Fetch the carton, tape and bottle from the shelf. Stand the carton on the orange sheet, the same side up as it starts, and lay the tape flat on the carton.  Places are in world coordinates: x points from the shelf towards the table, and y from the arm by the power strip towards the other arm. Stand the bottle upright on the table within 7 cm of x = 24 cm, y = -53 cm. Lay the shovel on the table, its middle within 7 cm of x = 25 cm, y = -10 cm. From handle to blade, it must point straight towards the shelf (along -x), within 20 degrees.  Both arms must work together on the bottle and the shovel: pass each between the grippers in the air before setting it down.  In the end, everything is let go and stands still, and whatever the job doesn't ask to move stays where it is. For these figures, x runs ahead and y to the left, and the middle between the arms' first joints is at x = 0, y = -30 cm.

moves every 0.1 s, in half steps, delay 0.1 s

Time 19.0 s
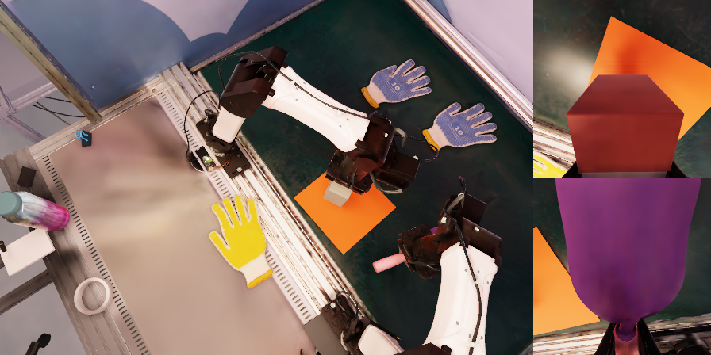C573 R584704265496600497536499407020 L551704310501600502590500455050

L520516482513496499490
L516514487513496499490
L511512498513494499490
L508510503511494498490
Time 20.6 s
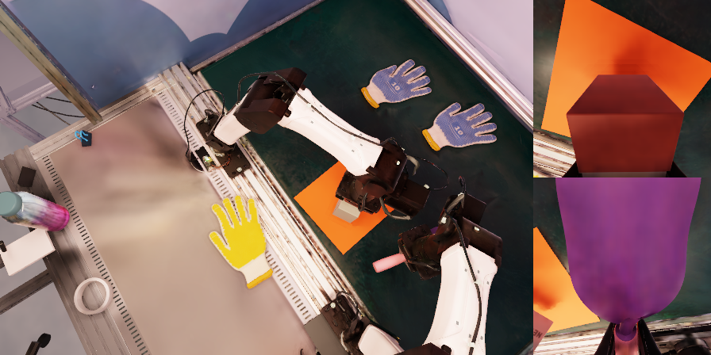C573 R584704265496600497536499407020 L557707301503600505589499455050

L494502508
L494502506
L493502503
L493502503
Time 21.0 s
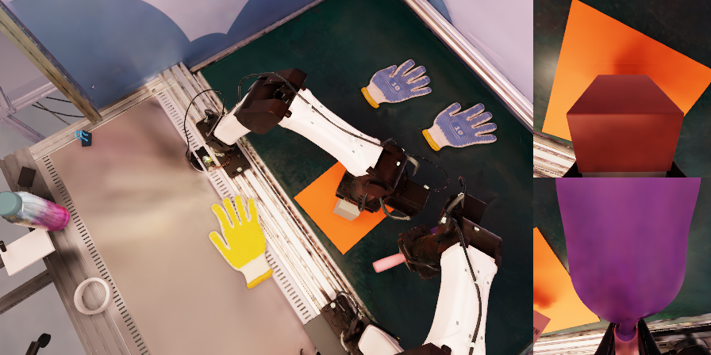C573 R584704265496600497536499407020 L557707302504600507590500456050

L494502501
L494502501
L496502502
L496502502
hold
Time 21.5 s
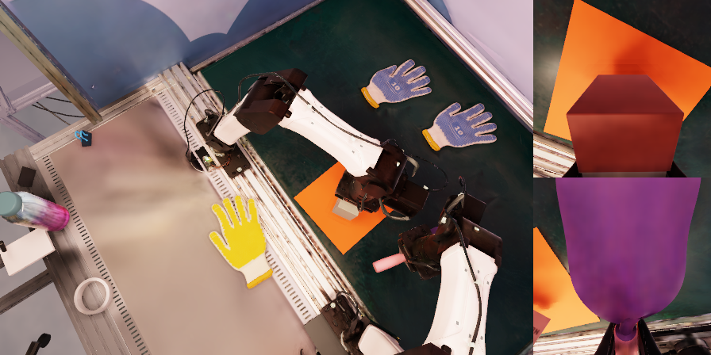C573 R584704265496600497536499407020 L556708302503600508590501456050

hold
hold
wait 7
R509502511506502499490 L501512498
R518506520508506498490 L501528498
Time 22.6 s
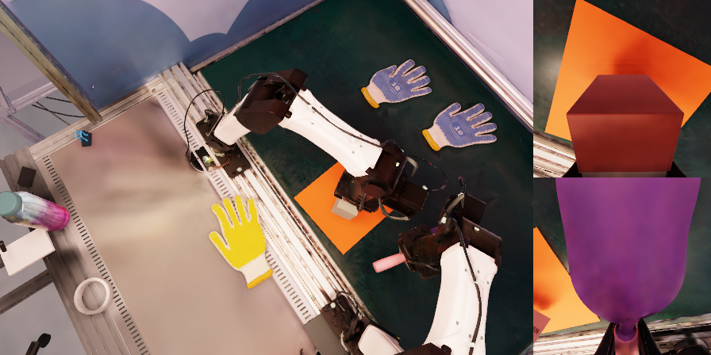C573 R584704265496600497536499407020 L556708302503600508590501456050

R531508536514512497490 L502540497
R541512550518514498490 L506542494
R547514570524518497490 L512528493
R548512583528520497490 L513518492
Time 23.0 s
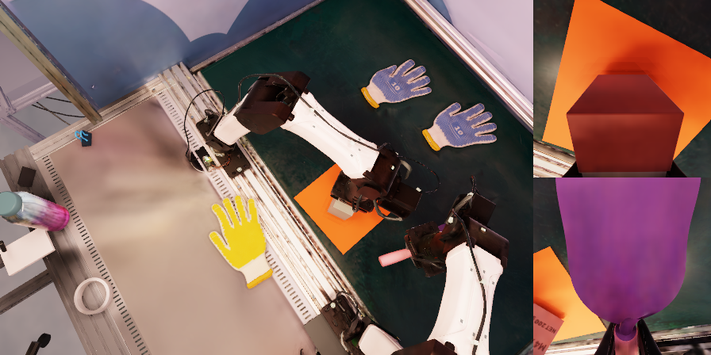C573 R589704269499600503531503405020 L555713303502600509590502456050

R532508570523514498490 L512510493
R531504576526516498490 L509508494
R528504584527518496490 L505508496
R524504574524516497490 L505508496
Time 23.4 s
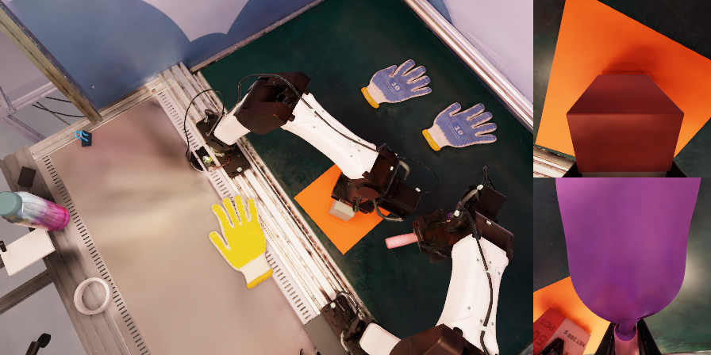C573 R596705279502599515522514404020 L556714302503600508590500456050

R525502584527516496490 L505508496500500500536
R525498594529516496490 L502508497502500501536
R520498588526512498490 L501508498501500503524
R521494594528514497490 L501488498
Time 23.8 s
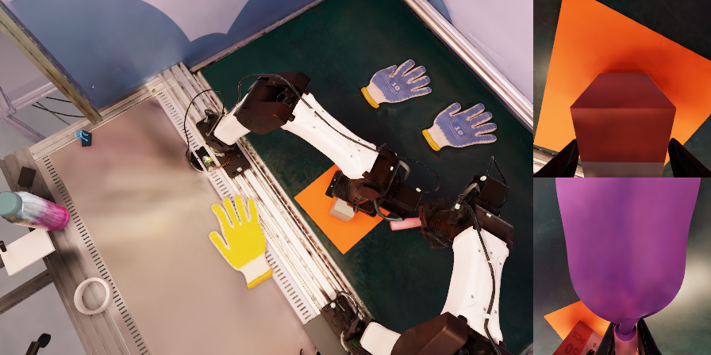C573 R599705288506597523516522404020 L556714302504600507590500456084

R523492598531514497490 L499466497
R520494588528512497490 L499460497
R523492595531512497490 L500442510501496496500
R525488599534514496490 L499428523502494494500
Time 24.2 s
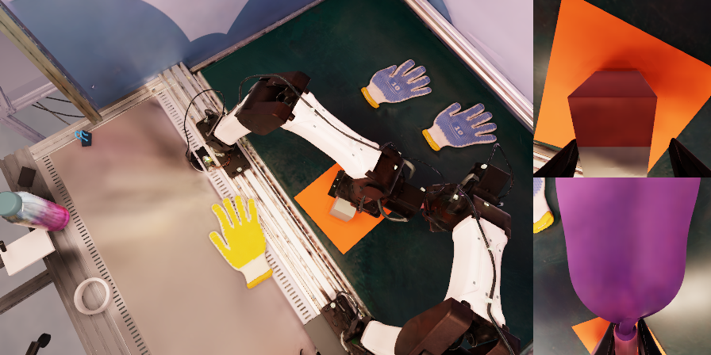C573 R603704299510594534509533406020 L557711301504600507590499456085

R520488591531512497490 L499426526501494491500
R523484595532512495490 L516426547500488478500
R525482599534512496490 L529434571500482468500
R525482594532512495490 L531450579501480469500
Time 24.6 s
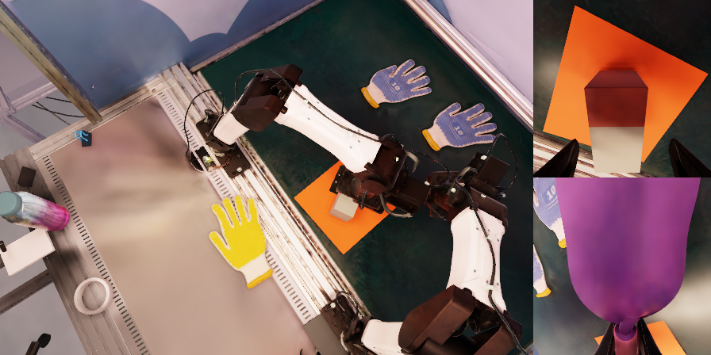C573 R607703309514589543503543410020 L559703305510599507591493459085

R528480598535512495490 L538464583502480465500
R528478601535514495490 L546472579501482460500
R524476593533510494490 L543476568501484462500
R526472597536512493490 L551470571501484455500
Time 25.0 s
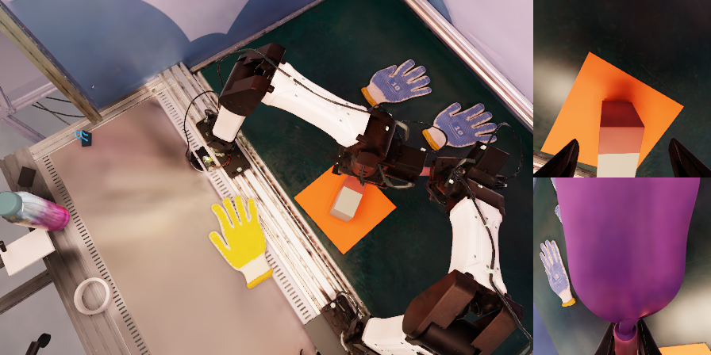C573 R610702319518584551498552415020 L562701317520598509593484468085

R528470598539514492490 L559466574502484451500
R527472588536512493490 L550470565501486455500
R525470592536512493490 L556464571503484453500
R525464594537514491490 L562462573503482449500
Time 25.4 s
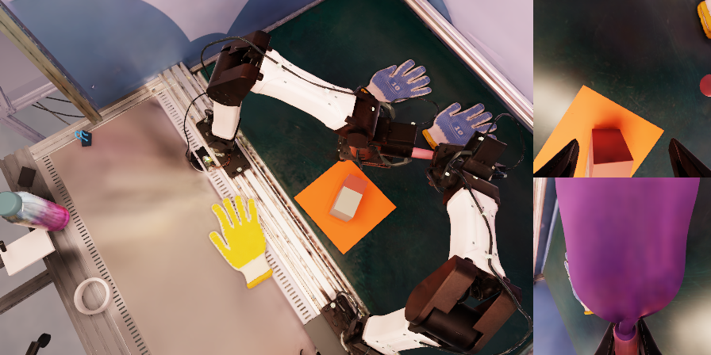C573 R613701328522578559493562422020 L566701327535593512592469476085

R521464587536512490490 L553464565503486453500
R519462590538514490490 L553460572504484452500
R518460592541516489490 L555454576504484447500
R517464582536514490490 L551454564504486452500
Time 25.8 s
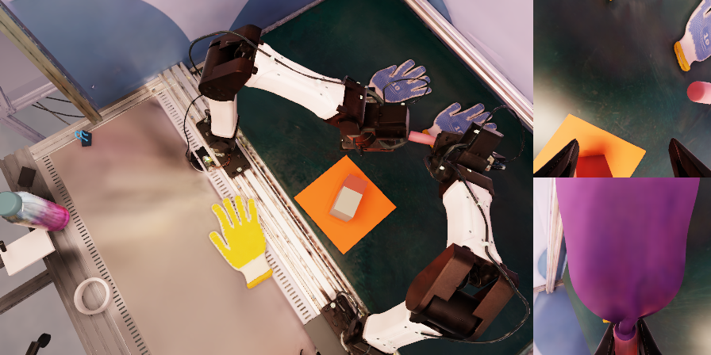C573 R615699339528569567488571431020 L572701339549585517587453485085

R515458588538516490490 L551450571506484448475
R516452591542518488490 L553444575506482444475
R515454578537514489490 L545446562505486453487
R510454582539516488490 L545440569506484448500
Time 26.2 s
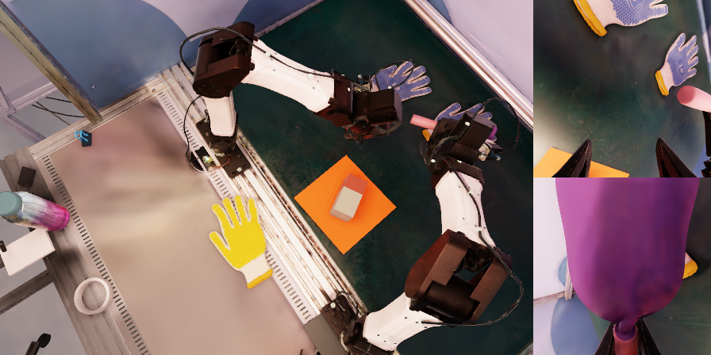C573 R616697347533562571486578439020 L575701348559578522581442491061

R512452586542518488490 L547434573506484444500
R509448600548522486490 L542436588507480440500
R503448603551522486490 L542430596509478436500
R497446601551524486490 L541420593510478435500
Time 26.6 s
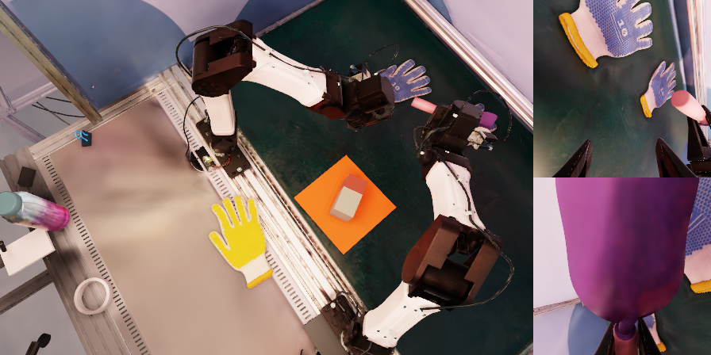C573 R617695358541552575484585450020 L578700359568567529571429498061

R496442599551526486490 L539414589511480430500
R487442598552528484490 L534412588513480431500
R479444595552530484490 L527416588512480433500
R482452565541524489490 L525426563511486447500
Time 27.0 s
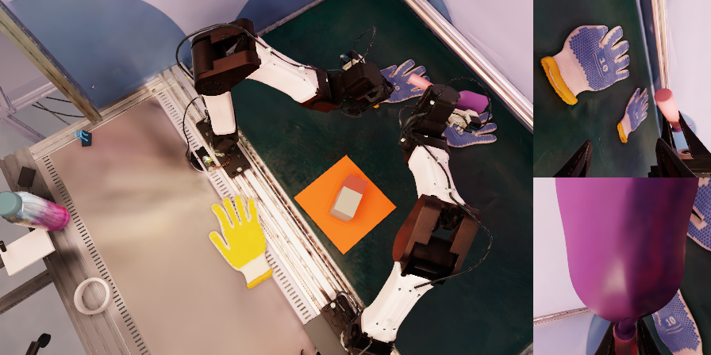C573 R615693372551537577485593466020 L580697372578550539553415504061

R479458553538522490490 L520430557510486449500
R481460543536522490490 L515432553511488452500
R480460547536520490490 L510436557510486453500
R476470539530516491490 L506440555508486457500
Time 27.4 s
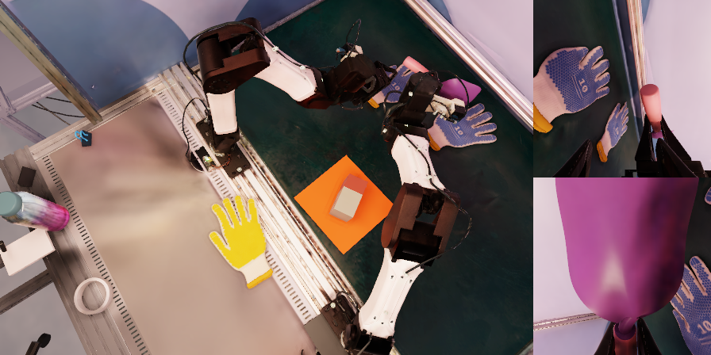C573 R611690381560526576486597478020 L582693380581536545538408504061

R474476531526512494490 L506438545508490460500
R480476523523510494490 L503440538507492461500
R485476519522510496490 L501444534507492464500
R487478515521508495490 L500448529507494468500
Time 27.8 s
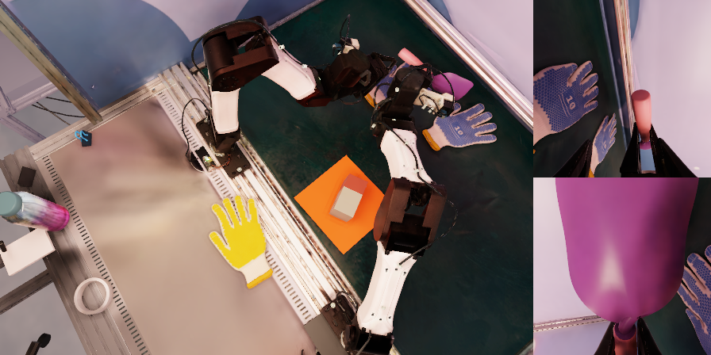C573 R608690385564520574488598484020 L582691386582527550528404505061

R483480518519508496490 L500450524506494470500
R479484517519506496490 L499450526507494471500
R475486519519506496490 L498454525507494471500
R477486516519504496490 L497458522507496476500
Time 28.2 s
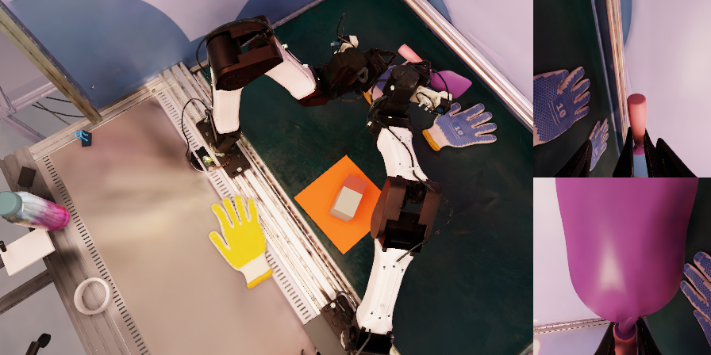C573 R606689386567517572488599488020 L582689389582520553521402505061

R484486513518504498490 L498458518506496477500
R489486509516502498490 L499456512505498479500
R493484507516502498490 L499460509505498482500
R492484509514502497490 L499462509505498482500
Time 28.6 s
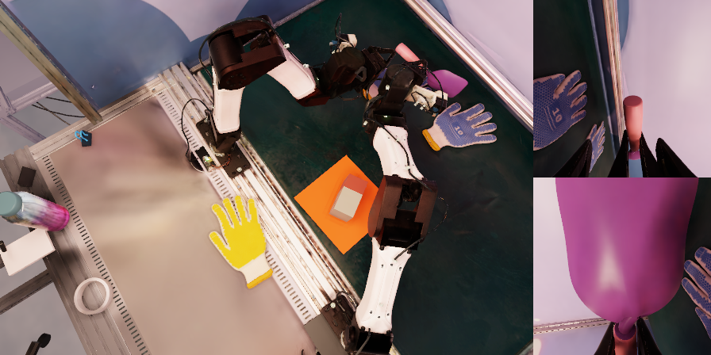C573 R605689387568516572488599489020 L582689390582519554519402505061

R492484509514502497490 L499462509505500482500
R492486509514500497490 L500466507506500485500
R491490506511500498490 L499472504503500488500
R495490504508498498490 L503480499503502492500
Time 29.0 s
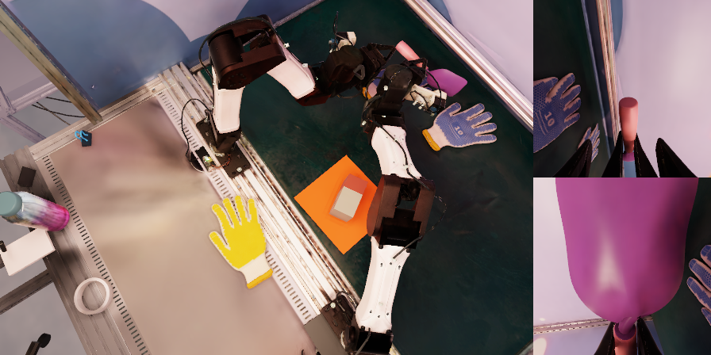C573 R604688388568512572489599494020 L581686392582513555514401504061

R499494502 L502488497
L501492498
L500496500
R501506498
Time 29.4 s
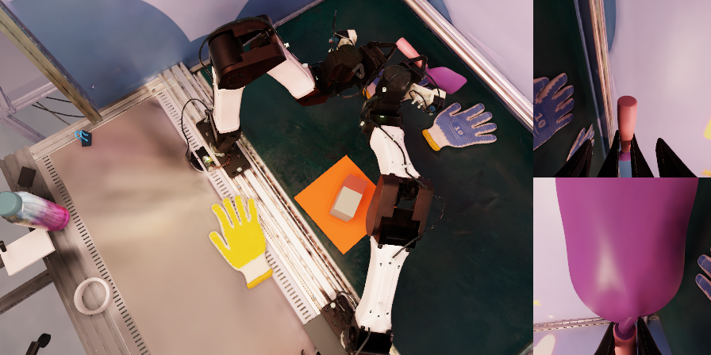C573 R604686388568509573490599497020 L582684392583511555512401503061

R501506498
R501508498
R501508498
R501506498
R501506498
R500504500
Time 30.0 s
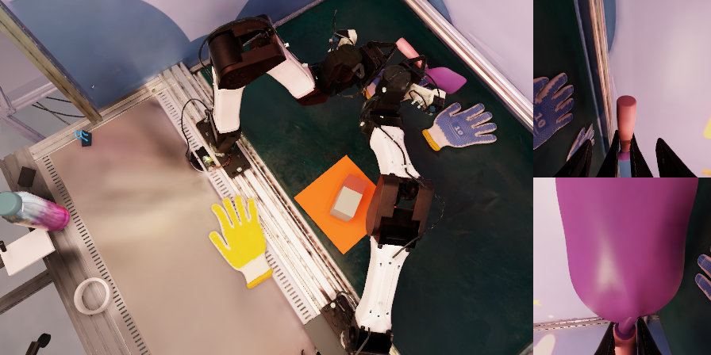C573 R604687388568510573490599497020 L582685392583511555512401503061

hold
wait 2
L512500508
L525502517501500498500
L538502526
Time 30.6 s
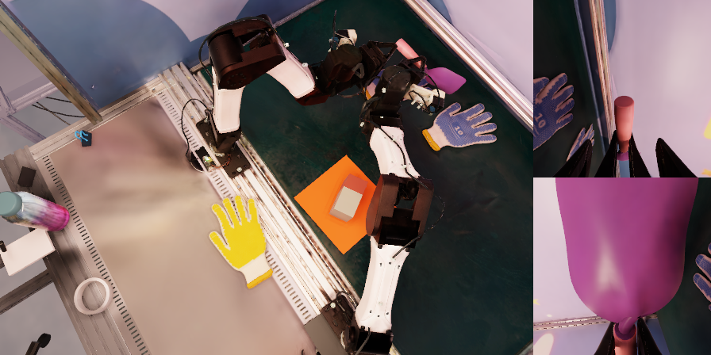C573 R604687388568510573490599496020 L582684392583511555512401503061

L548504530
L539504521
L535502516
L533504512
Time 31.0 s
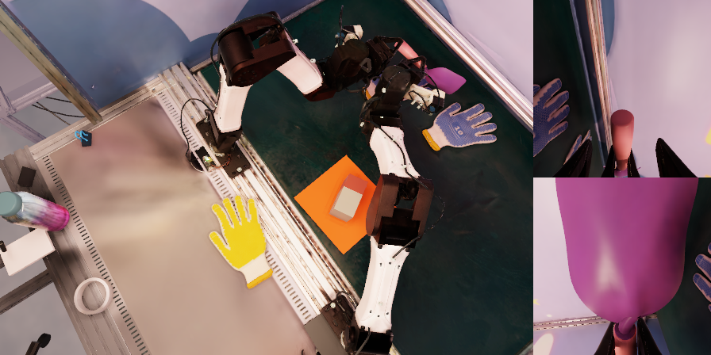C573 R604687388568510573490599496020 L586685396583510555511401503061

L533506515
L530510513
L525512512
L525512512
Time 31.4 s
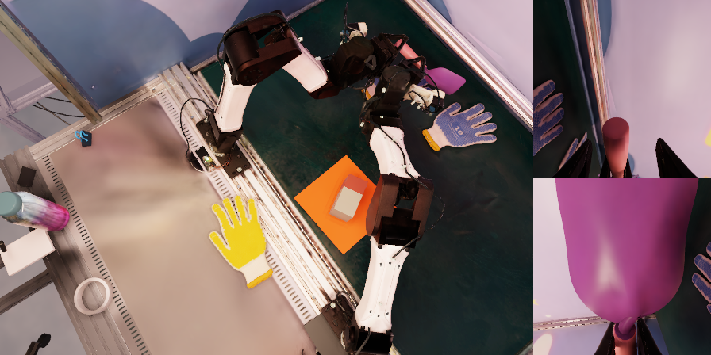C573 R604687388568510573490599496020 L589684398583510555510401503061

L527512513
L525512512
L520512509
L517510504
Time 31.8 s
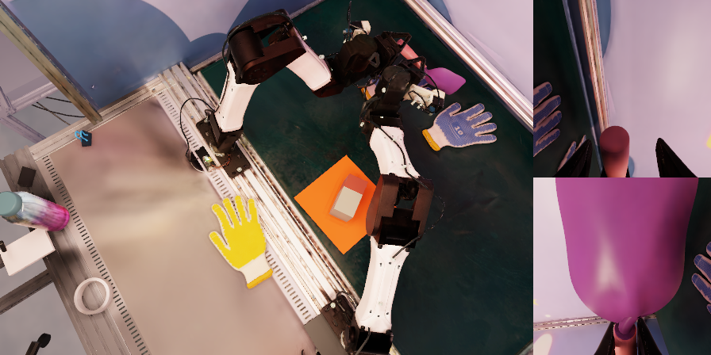C573 R604688388568510573490599496020 L591684399583509555510400503061

L513510502
L515510503
L513510502
L513510502
L511510502499500502460
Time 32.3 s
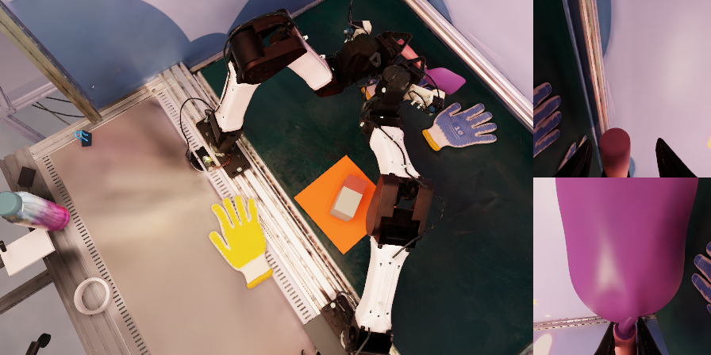C573 R604688388568510573490599496020 L592685400583510555510401503061

L507506500499500502460
L503502499500500500460
L503496499501500498476
L503496499501500498477
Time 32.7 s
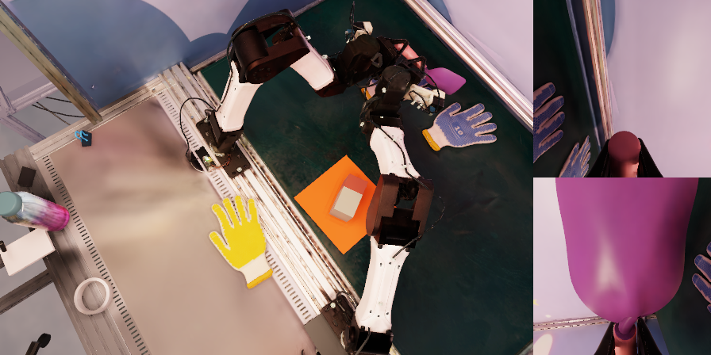C573 R604687388568510573490599496020 L593686400583511555511401503024

L503496499501500498477
L501496498
L501496498
L501496498
L500496500
L500496500
hold
L500496500
L500496500
L500496500
L499496502
L499496502
L499496502
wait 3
R498500499500500500534
R500500500500500500534
R500500500500500500526
hold
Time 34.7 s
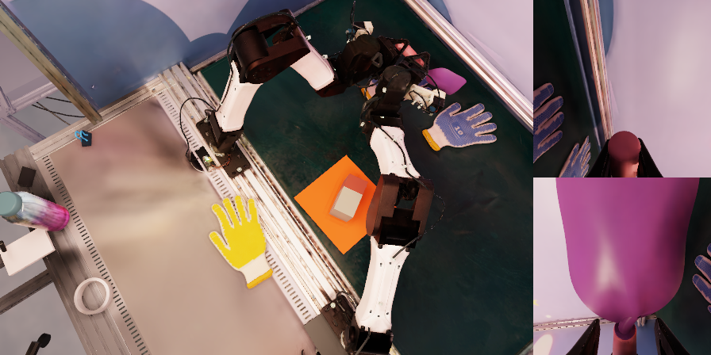C573 R604687388568510573490599496052 L593686400583511554511401502024

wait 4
R491500489
R483500479
R462496460 L487514508497504505490
R443482445 L472528517496508509490
R422460452502494494500 L456544526494510515490
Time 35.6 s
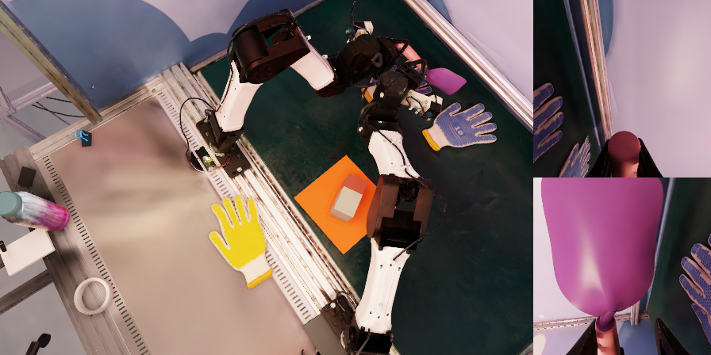C573 R602691384567513573489599492052 L593686400584511554512401502024

R409456463502488489500 L442558533494512520490
R408458472499484487500 L440558525494516523490
R436470476498490489500 L457540510497518519490
R438476477495488487500 L461538508495522518490
